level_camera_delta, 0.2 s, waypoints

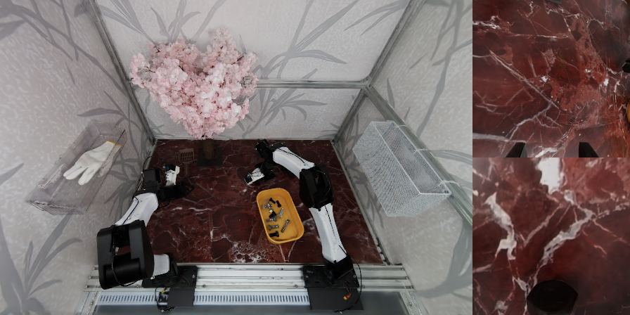R 131 850 544, -19 98 0, -49 -9 87, 15. L -207 756 440, 54 65 54, 80 -59 -9, 33. Camera 880, 1 77 63, 100 -1 0

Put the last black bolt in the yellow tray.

R505425480504516509485 L500500500500500500501
